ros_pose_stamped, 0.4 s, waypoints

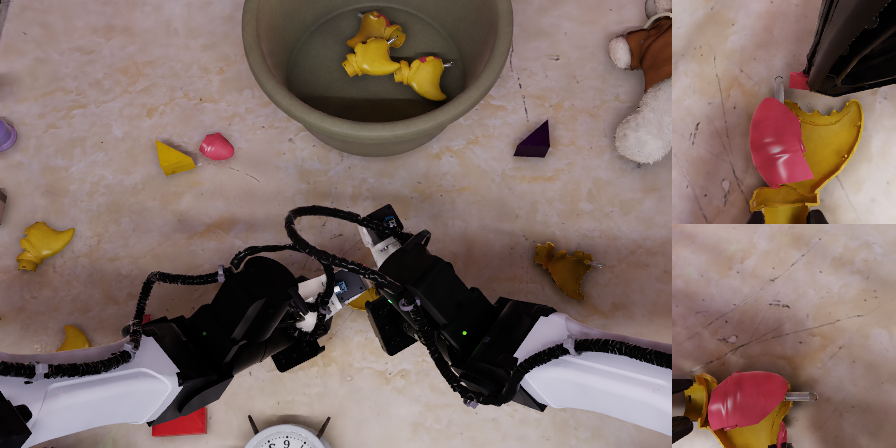R 251 -20 52, 52 41 -75, 53 -85 -10, 3. L 240 52 33, 50 -50 -71, -84 -47 -25, 22. Camera -7 -1 850, 39 4 -92, 2 -100 -4
right_pose: {position: {x: 0.2506, y: -0.0204, z: 0.0518}, orientation: {x: -0.905, y: -0.241, z: -0.321, w: 0.138}}
right_gripper: {position: 0.0032}
left_pose: {position: {x: 0.2401, y: 0.0519, z: 0.0332}, orientation: {x: 0.773, y: -0.506, z: 0.374, w: 0.080}}
left_gripper: {position: 0.0216}

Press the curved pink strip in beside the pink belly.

right_pose: {position: {x: 0.2473, y: -0.0196, z: 0.0439}, orientation: {x: -0.916, y: -0.211, z: -0.313, w: 0.135}}
right_gripper: {position: 0.0000}
left_pose: {position: {x: 0.2399, y: 0.0519, z: 0.0332}, orientation: {x: 0.773, y: -0.506, z: 0.374, w: 0.080}}
left_gripper: {position: 0.0166}
